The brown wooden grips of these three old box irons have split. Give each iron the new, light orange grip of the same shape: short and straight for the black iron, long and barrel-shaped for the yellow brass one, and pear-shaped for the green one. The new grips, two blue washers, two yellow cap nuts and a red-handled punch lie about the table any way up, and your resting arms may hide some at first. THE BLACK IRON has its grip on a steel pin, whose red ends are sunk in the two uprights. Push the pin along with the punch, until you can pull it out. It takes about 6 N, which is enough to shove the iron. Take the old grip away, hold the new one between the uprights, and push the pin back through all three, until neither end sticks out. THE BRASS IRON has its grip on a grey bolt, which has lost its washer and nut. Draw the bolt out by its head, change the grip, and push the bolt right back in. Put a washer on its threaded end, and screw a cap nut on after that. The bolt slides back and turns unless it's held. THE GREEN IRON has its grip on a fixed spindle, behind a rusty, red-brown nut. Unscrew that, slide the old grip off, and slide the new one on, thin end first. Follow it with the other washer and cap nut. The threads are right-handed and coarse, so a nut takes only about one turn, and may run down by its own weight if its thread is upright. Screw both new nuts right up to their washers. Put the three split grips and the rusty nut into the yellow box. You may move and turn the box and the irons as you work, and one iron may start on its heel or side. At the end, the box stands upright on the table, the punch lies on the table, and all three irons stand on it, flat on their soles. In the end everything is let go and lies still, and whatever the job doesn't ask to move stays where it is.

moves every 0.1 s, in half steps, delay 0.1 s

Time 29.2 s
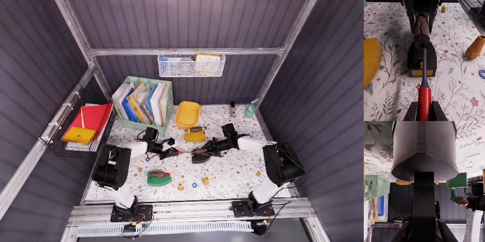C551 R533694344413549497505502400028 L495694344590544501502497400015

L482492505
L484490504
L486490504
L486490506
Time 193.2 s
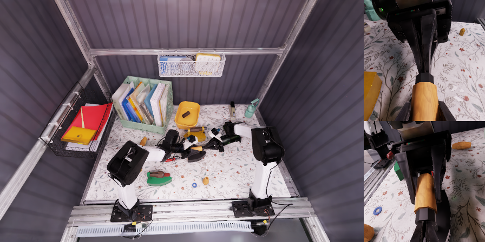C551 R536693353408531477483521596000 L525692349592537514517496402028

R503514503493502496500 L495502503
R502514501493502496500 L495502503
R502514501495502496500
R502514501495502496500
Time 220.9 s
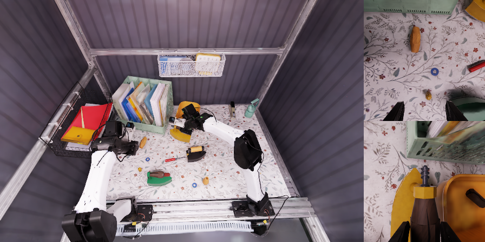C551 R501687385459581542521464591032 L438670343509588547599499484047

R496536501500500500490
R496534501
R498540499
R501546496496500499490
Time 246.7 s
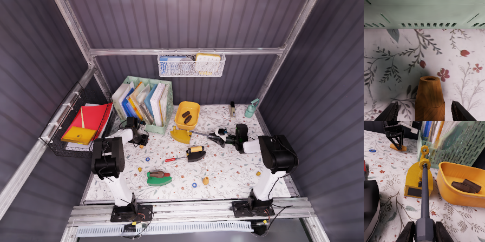C551 R547693372410525534527473592021 L436713378508593536598499480060

L506530487494500500500
L506530487491500501500
L506530487491500501463
L506526487494500500463
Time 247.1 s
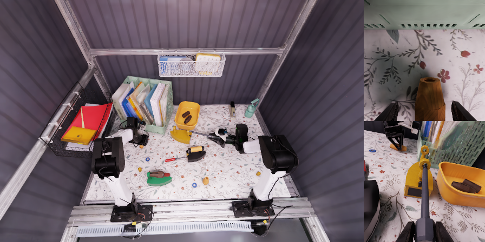C551 R547693372410525534527473592021 L436714378508593536598499479051

L503516490496500501481
L500512492496498501492
L500512492496498501492
L500512492496498501492
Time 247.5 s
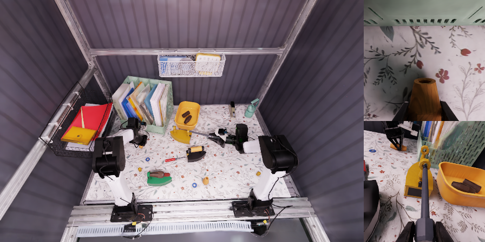C551 R547693372410525534527473592021 L436716378508593535598499479032

L501502484494498500490
L501492475489500501490
L511454485498512506490
L521416494505526510490
L555382506527554523490
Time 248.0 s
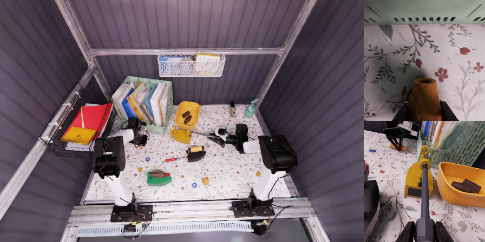C551 R547693372410525534527473592021 L437715376508594533597499477032

L582352527549578530490
L608352531564596536490
L618372525569602542490
L621398522571600547490
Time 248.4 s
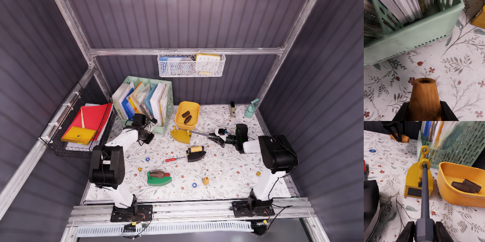C551 R547693372410525534527473592021 L453698376513588546581518444032

L622408527577598549490
L624406532587596550490
L629398537596592548490
L633408536601586545490
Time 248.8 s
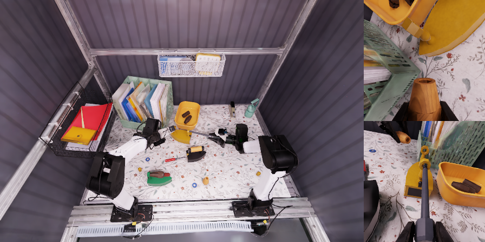C551 R547693372410525534527473592021 L475693373525576561536551422032

L636416535602580542490
L608450535581560531490
L582486540558540522490
L542494546538520512490
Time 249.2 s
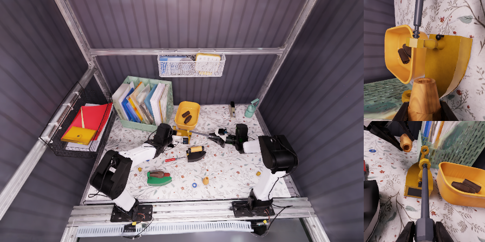C551 R547693372410525534527473592021 L495692373541558571494579439032

L517486547528508504490
L505464539523502499490
L505452533520500496490
L503450530518500495490
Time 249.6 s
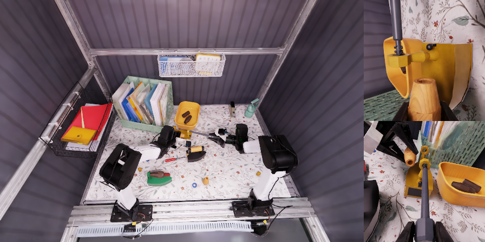C551 R547693372410525534527473592021 L499698375542556572485582445032

L502454528516498496490
L501454525514498496490
L501456525514498496490
L501460523512498495490
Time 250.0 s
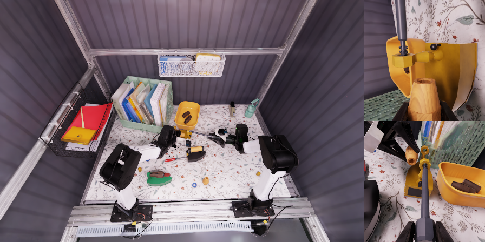C551 R547693372410525534527473592021 L499697376542554573485583447032

L499470516509498497490
L498482508507500498490
L498490501
L498494499
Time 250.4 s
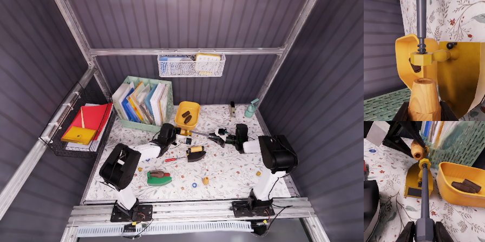C551 R547693372410525534527473592021 L499693379543550575487586451032

hold
hold
L501498496
hold
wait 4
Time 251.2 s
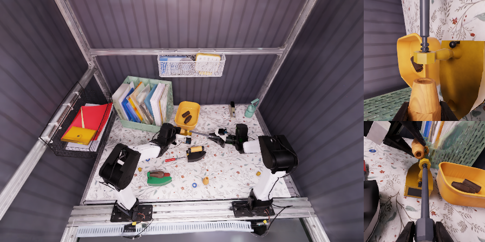C551 R547693372410525534527473592021 L499692379543549576487586452032

L501504498
L501504496
L501504496
L506504494
L511502493
L512502493
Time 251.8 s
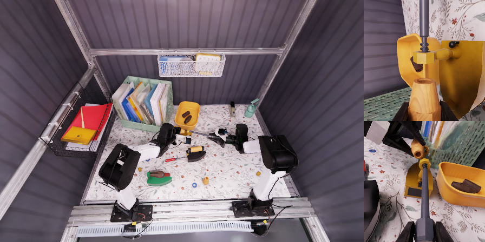C551 R547693372410525534527473592021 L499692379543549576487586451032

L512504495
L511506503
L507510511
L505510512
L504512514
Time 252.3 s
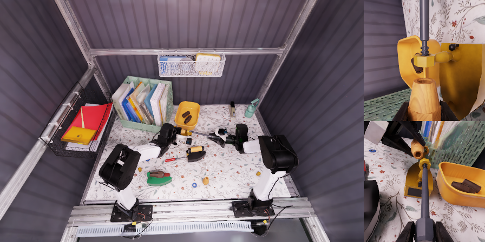C551 R547693372410525534527473592021 L500692379544549576487587452032

L507514512
L507514511
L507514511
L507512511
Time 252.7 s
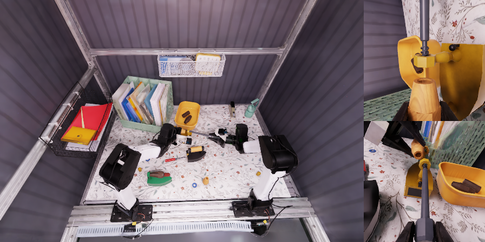C551 R547693372410525534527473592021 L500692379544548576487587452032

L512512508
L513510504
L512504502
L515498500
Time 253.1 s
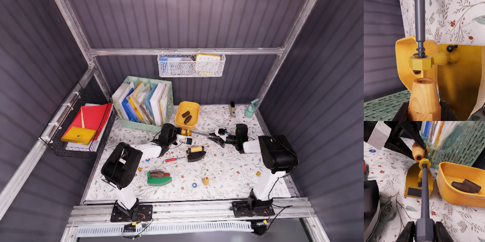C551 R547693372410525534527473592021 L501694380543549575486586451032

L516498501
L516500501
L515502500
L512502502498498499490
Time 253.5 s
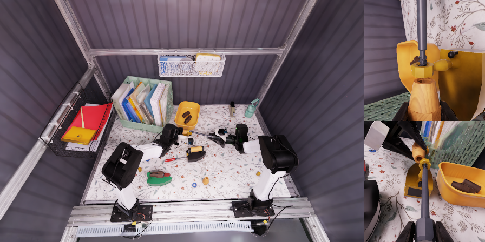C551 R547693372410525534527473592021 L503693379544549575486587452032

L510502503497504495490
L511502503496508493490
L510502503495516490490
L514504502493522488490
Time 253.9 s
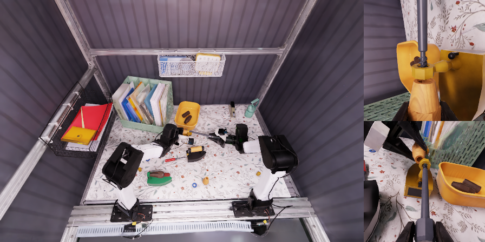C551 R547693372410525534527473592021 L503693379545549575486586452032

L513506506495522488490
L510506509497520491490
L510504507498514493490
L510504509499510496490
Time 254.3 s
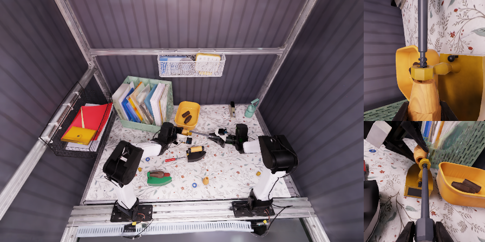C551 R547693372410525534527473592021 L503694380553548570488586450032

L509506513501508498490
L508508515501506498490
L506508514
L505508512
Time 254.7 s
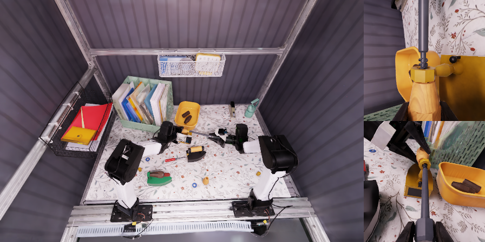C551 R547693372410525534527473592021 L504695382555548569488586450032

L503506509
L505504506
L503502503
L503502503
